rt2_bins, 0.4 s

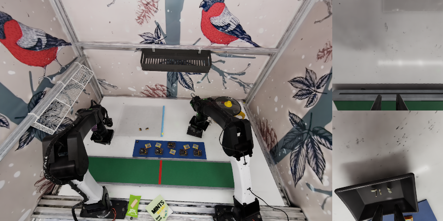R 421 -154 47, -1 0 -100, -50 -87 1, 12. L 297 364 78, -1 0 -100, 0 -100 0, 19. Camera -82 29 809, 66 2 -75, 4 -100 1

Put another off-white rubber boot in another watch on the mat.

0 129 128 128 128 128 128 221 128 128 128 128 128 128 200
